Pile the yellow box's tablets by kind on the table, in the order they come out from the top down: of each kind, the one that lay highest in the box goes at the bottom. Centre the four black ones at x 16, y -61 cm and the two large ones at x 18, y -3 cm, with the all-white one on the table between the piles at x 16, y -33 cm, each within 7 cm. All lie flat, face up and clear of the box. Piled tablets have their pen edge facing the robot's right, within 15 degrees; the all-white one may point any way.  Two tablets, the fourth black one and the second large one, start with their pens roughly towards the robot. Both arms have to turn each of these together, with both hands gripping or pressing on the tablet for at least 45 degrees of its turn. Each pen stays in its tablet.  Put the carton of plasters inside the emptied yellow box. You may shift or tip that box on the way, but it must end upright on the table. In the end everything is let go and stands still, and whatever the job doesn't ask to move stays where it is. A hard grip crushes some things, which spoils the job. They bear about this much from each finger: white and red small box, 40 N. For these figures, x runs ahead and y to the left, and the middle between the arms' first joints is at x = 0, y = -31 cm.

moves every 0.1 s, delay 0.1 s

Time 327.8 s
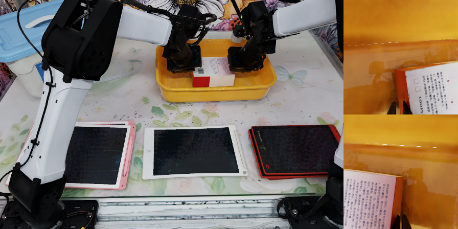C548 R552634412478587543597517515004 L517633413526583550597476490008

R493506498498499504500 L503510492498501500500
R499505498498500503500 L497511492497500502500
R504504498498501501500 L490512492497499503500
R507503498 L488510492497499504500
R509501498 L485509492496498504500
R508496498 L485501493497499503500
R509491497 L484496493497499503500
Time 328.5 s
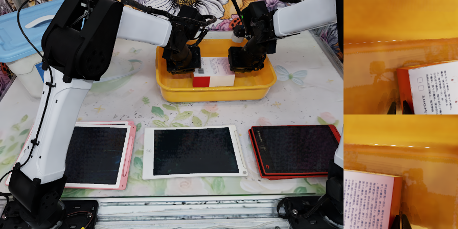C548 R552634413478587543597517515004 L517634413525583549597476491008

R510477497 L483482492497499503500
R510463499 L482468492497499504500
R511443501 L480447494499498503500
R513429500 L478430499501498502500
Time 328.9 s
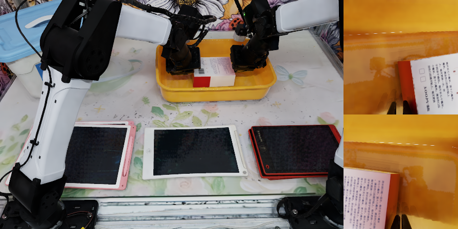C548 R554629413478588541597518514004 L517631411525586545597477490008

R512445497 L478442500501498502500
R511468493 L478464498500498503500
R509491489496501500500 L479489494498498505500
R507500489495501500500 L481502492496498506500
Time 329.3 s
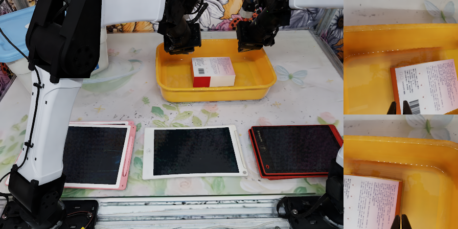C548 R555615414477587544597518515004 L516615412528583549596474489008

R506498493497501500500 L482501494497498506500
R506497495 L484500496498498505500
R505496497 L485498498499498504500
R504495499 L488496500501498503500
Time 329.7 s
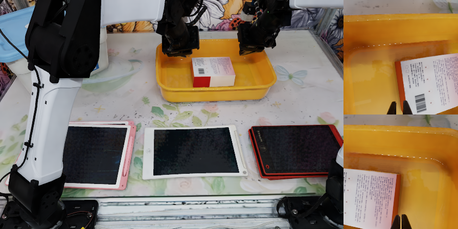C548 R556616412478588541597518514004 L514617411525586545597477490008

R501494500 L492495501501498502500
R499494500 L496495500
R499495501 L499498500
R499497501
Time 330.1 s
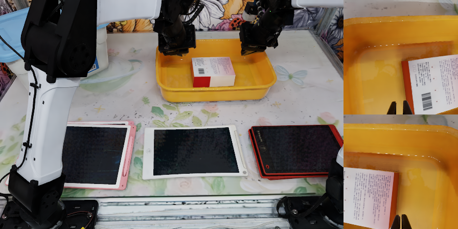C548 R557615412478588542597518513004 L511616411522586546597479492008

hold
hold
hold
R506493494499501502540 L491492492500499498540
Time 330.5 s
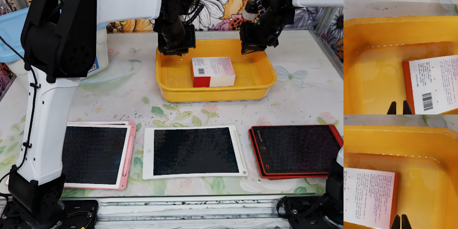C548 R557615412478588542597518513004 L511616411522586547597479492008

R513485487498502503540 L481485484500499497540
R520479480497502504527 L473477478500498495524
R517484480497502503507 L481476486502498494500
R516489477495501503500 L483478487502499493500
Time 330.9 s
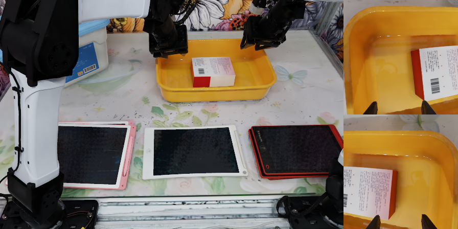C548 R562606410476586545597522511049 L503610404522586547597478494050

R515495473493500503500 L483483484500499493500
R519495470491501504500 L478486478498499494500
R516496474492501503500 L483486484499499494500
R515494474493500504500 L483484483499499494500
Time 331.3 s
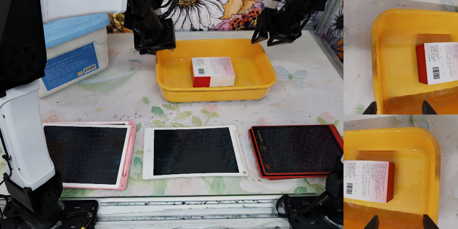C548 R568601404474586543596525508050 L495603399525584549596474496050

R514493473493500504500 L482485480498500494500
R517490470493500505500 L476486475496499494500
R514493475493500504500 L482489480496500495500
R513492475493500504500 L482488479497500495500
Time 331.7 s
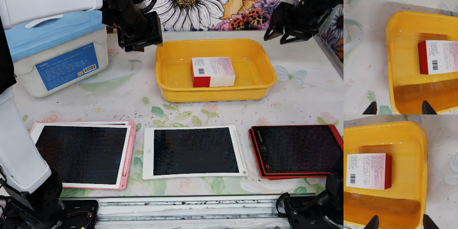C548 R573595398471586542595529506050 L487596393527582551595469499050

R513491474493500504500 L482490477496501496500
R516486474493500505500 L477491473495500496500
R513485479495500504500 L482491479496501496500
R510485481496499504500 L485492481496501496500
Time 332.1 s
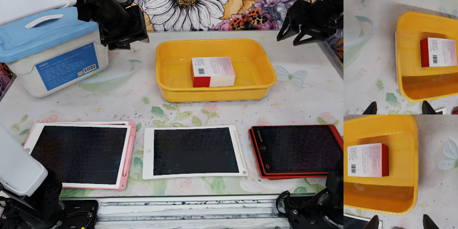C548 R579591392469587538594533502050 L479590386529581552594466501050

R506490482496499504500 L489496483496502497500
R506492483495499504500 L490499484495502497500
R506493486496499503500 L492500486496502497500
R504493488497499503500 L494500488496502497500
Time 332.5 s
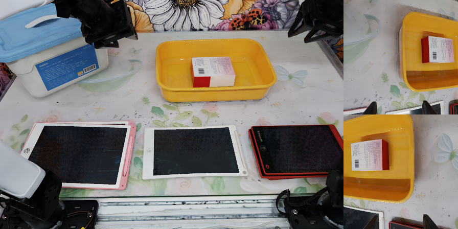C548 R582587388467587537594535501050 L474586382530580552593463503050

R503495489497499503500 L497502490496502498500
R502496490497499503500 L498502492496502498500
R502496492497499502500 L498502493496502498500
R502496493498499502500 L498501493497502498500
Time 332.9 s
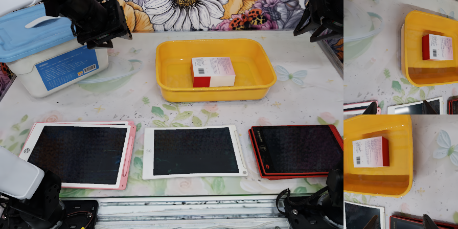C548 R583586386465587536593537501050 L472585380531581551593463503050

R502496493498499502500 L498500494497502498500
R501497494498500502500 L500501495498502498500
R500498495 L502503497498502498500
R499499496 L503504498498502498500
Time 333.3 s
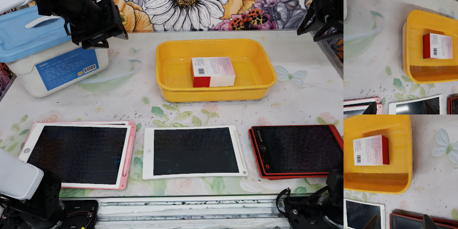C548 R584585385465587535593537501050 L470584378531580551592462504050

R499500497 L504505499497502498500
R499500498 L504505500497502498500
R499500498 L504505500497502499500
L503504501498502499500
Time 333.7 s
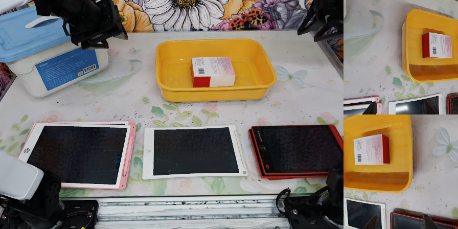C548 R584584384464587535593538501050 L471584378532580550592461503050

L503504501
L502504502
L501503502
L501502502
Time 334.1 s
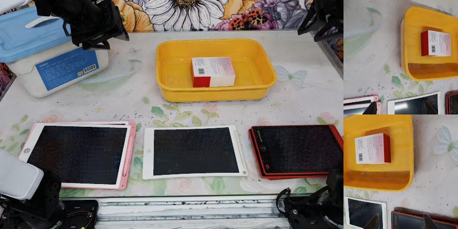C548 R584584384464587534592538501050 L471585378533581548592461503050

hold
hold
hold
R500502501
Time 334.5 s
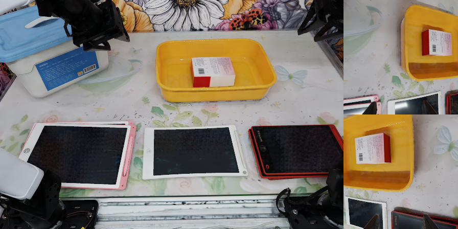C548 R584584384464587534592538501050 L471585378533581548592461503050

hold
hold
hold
hold
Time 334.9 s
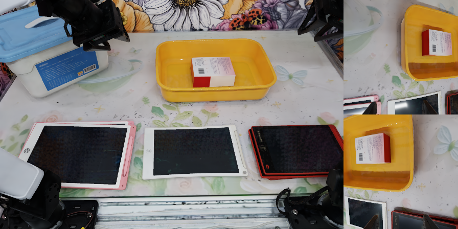C548 R584584384464587534592538501050 L471585378533581548592461503050

hold
hold
hold
hold
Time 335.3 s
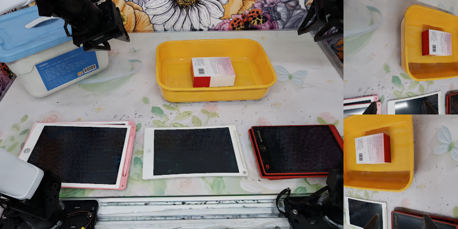C548 R584584384464587534592538501050 L471585378533581548592461503050

hold
hold
hold
hold
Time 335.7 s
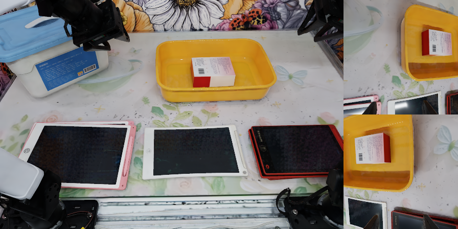C548 R584584384464587534592538501050 L471585378533581548592461503050

done
